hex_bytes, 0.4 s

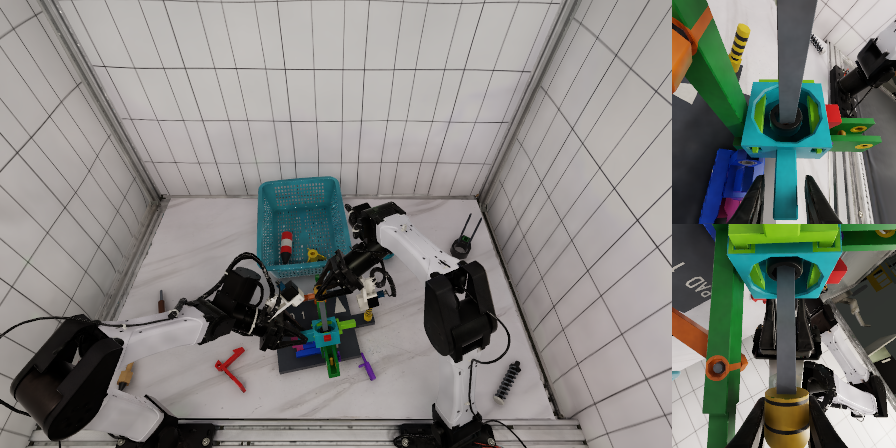R -33 682 383, -77 48 -42, 15 -50 -85, 27. L -79 777 320, 87 48 -10, 18 -51 -84, 26. Camera 886, 0 76 65, 100 0 0

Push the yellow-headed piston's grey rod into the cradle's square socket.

8288068127F67FD80DD8180B8097FC800800800B84
